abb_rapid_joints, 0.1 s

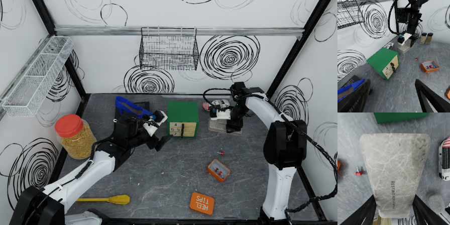R joints 5 122 105 -66 -4 -74, 440 -244 104, 13 8 -99, 98 -17 11, 67. L joints -26 72 45 4 23 19, 327 73 238, 59 -72 -35, -80 -58 -16, 90. Camera -117 58 861, 64 -1 -76, 0 -100 1
T_ROB_R: MoveAbsJ [5.2,121.7,105.2,-66.0,-4.4,-74.2], vmax, fine, tool0;
T_ROB_R: g_MoveTo 67.2;
T_ROB_L: MoveAbsJ [-25.9,72.2,45.0,4.4,22.6,18.9], vmax, fine, tool0;
T_ROB_L: g_MoveTo 89.6;

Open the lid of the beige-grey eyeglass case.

T_ROB_R: MoveAbsJ [3.7,105.6,85.3,-50.8,-10.7,-80.9], vmax, fine, tool0;
T_ROB_R: g_MoveTo 56.1;
T_ROB_L: MoveAbsJ [-29.9,83.5,36.4,40.8,35.1,29.0], vmax, fine, tool0;
T_ROB_L: g_MoveTo 89.7;
